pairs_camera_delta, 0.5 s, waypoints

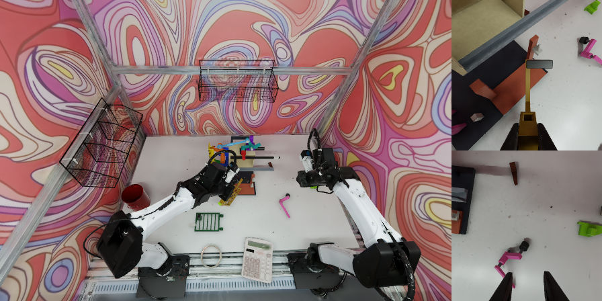R 335 126 815, -10 20 97, 99 -8 11, 29. L 23 158 814, 54 11 83, 71 48 -52, 16. Camera 890, 1 -64 -77

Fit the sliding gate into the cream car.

R: position x=-102 y=+14 z=-14 rotation rx=+28.9 ry=-13.4 rz=-22.3 | L: position x=+0 y=+0 z=+0 rotation rx=+0.1 ry=-0.1 rz=+0.0 grip=-16
